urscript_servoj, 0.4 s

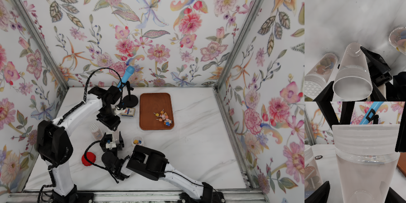R joints 70 148 80 70 64 -1, 320 153 74, 99 11 3, 11 -99 -2, 76. L joints -27 110 99 -80 1 11, 321 145 155, 0 1 -100, -61 -80 0, 55. Camera -131 -63 894, 64 -1 -76, -1 -100 0
servoj([1.2212, 2.5784, 1.3976, 1.2238, 1.1146, -0.0117]) # right
rq_move(47) # right
servoj([-0.4630, 1.9197, 1.7357, -1.4019, 0.0108, 0.1927]) # left
rq_move(104) # left

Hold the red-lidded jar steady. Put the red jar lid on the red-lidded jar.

servoj([1.2733, 2.5151, 1.3072, 1.0542, 1.1972, 0.1284]) # right
rq_move(147) # left
